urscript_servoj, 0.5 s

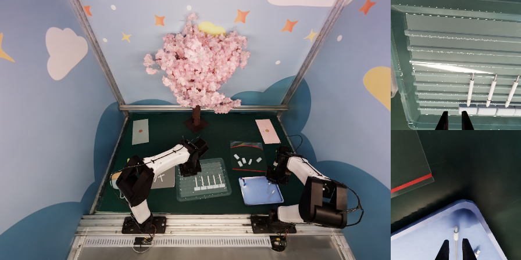R joints -12 80 43 -53 0 13, 202 -351 34, -1 0 -100, -44 -90 0, 17. L joints -44 100 73 -63 1 -55, 224 89 77, -1 -2 -100, 19 -98 1, 16. Camera -128 66 883, 63 0 -77, 0 -100 0
servoj([-0.2169, 1.3982, 0.7529, -0.9318, -0.0067, 0.2329]) # right
rq_move(211) # right
servoj([-0.7619, 1.7437, 1.2811, -1.0998, 0.0169, -0.9655]) # left
rq_move(213) # left

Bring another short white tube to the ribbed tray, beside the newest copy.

servoj([-0.3757, 1.3892, 0.9085, -0.9853, -0.0960, -0.7150]) # left
rq_move(210) # left
